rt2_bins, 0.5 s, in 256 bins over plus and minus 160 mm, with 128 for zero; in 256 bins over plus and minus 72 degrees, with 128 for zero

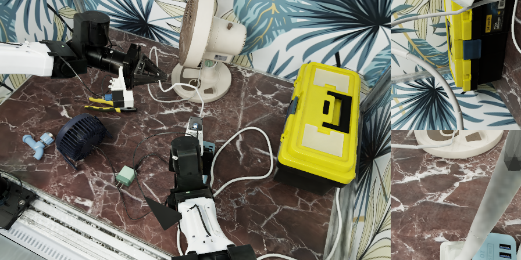R 301 -142 108, 80 32 -50, 33 -94 -8, 12. L 372 -30 251, 21 -95 -23, 3 24 -97, 3. Camera -47 -305 750, 51 23 -83, 41 -91 0

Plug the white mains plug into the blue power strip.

0 119 123 122 121 132 120 255 96 99 53 142 138 117 209
